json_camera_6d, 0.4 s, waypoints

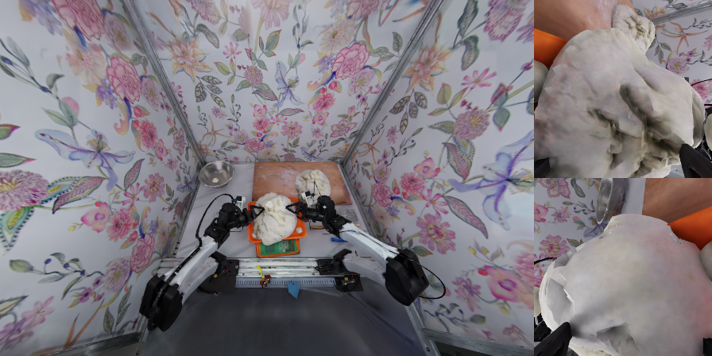R 128 172 790, -85 -5 52, 44 47 77, 93. L -46 181 776, 79 -16 59, 43 -54 -72, 93. Camera 893, 0 -63 -78
{"right": {"position": [0.128, 0.172, 0.790], "rotation": [0.278, -0.881, 0.382, 0.440, 0.470, 0.765], "gripper": 0.093}, "left": {"position": [-0.046, 0.181, 0.776], "rotation": [-0.429, -0.829, 0.360, 0.431, -0.538, -0.725], "gripper": 0.093}}

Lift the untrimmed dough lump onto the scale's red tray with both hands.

{"right": {"position": [0.116, 0.190, 0.803], "rotation": [0.217, -0.885, 0.412, 0.411, 0.466, 0.784], "gripper": 0.093}, "left": {"position": [-0.034, 0.188, 0.784], "rotation": [-0.391, -0.843, 0.368, 0.399, -0.516, -0.758], "gripper": 0.093}}
